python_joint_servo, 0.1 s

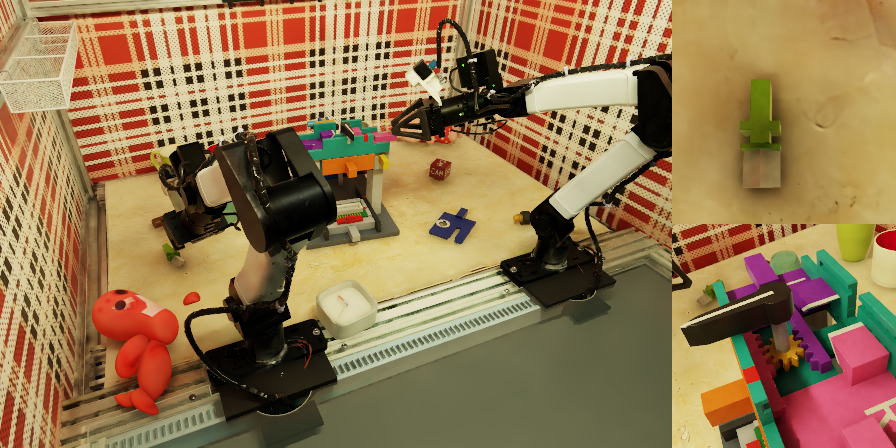R joints 23 61 42 -4 -39 -8, 270 -77 251, 42 85 -31, 87 -48 -12, 46. L joints 12 61 28 -15 -7 -5, 280 383 93, 62 24 -74, 34 -94 -3, 56. Camera -517 394 640, 75 -32 -58, -39 -92 0
right.servo_j([0.404, 1.068, 0.736, -0.067, -0.679, -0.145])
right.gripper.move(0.046)
left.servo_j([0.215, 1.061, 0.483, -0.258, -0.119, -0.087])
left.gripper.move(0.056)

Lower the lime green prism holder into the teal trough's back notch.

left.servo_j([0.256, 1.130, 0.424, -0.077, -0.079, -0.056])
left.gripper.move(0.057)
